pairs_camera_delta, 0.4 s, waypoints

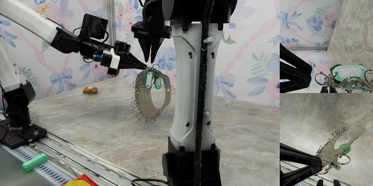R 28 -101 641, -8 84 53, 94 24 -23, 11. L 6 -80 671, 92 34 -20, -28 92 26, 2. Camera 361, -1 -95 -31

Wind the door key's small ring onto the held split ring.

R: position x=+1 y=-10 z=-5 rotation rx=+3.7 ry=+1.2 rz=-0.9 grip=-1 | L: position x=+0 y=+2 z=+0 rotation rx=-0.1 ry=-0.1 rz=+0.4 grip=-2
